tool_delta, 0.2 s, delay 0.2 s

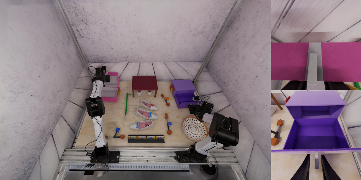R 481 839 523, -6 59 80, 100 1 6, 27. L -299 732 793, 3 63 78, 100 0 -4, 30. Camera 902, -2 76 65, 100 2 0

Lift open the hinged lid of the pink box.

R500494473503499498527 L488503464499503501499
